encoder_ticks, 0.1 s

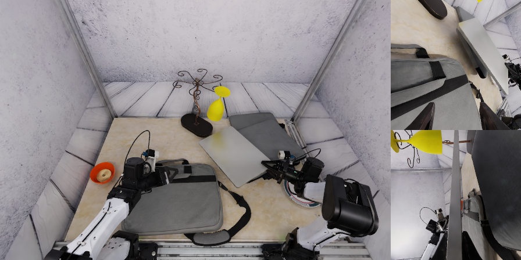R joints -20 92 26 41 -79 68, 322 -247 143, 50 86 -9, -7 -6 -100, 13. L joints -10 56 27 -4 35 -33, 270 160 160, 57 -68 -45, -22 -66 72, 52. Camera -128 63 876, 66 0 -75, 0 -100 1
1819,3097,2345,2519,1149,2818,13,1933,2683,2350,2002,2444,1668,52

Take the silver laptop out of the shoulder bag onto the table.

1915,3092,2350,2567,1209,2875,0,1903,2646,2262,2182,2407,1405,55
